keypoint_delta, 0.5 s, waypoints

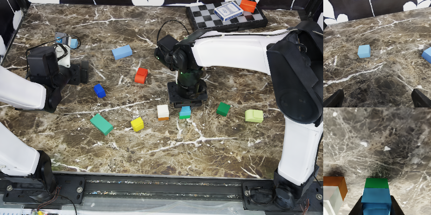R 68 651 392, 0 100 -2, 99 0 10, 30. L -288 619 543, 0 45 89, 98 16 -8, 93. Camera 689, 0 86 52, 100 0 0

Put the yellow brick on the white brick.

R500497500481501500520500504 L513493476469541464561522495
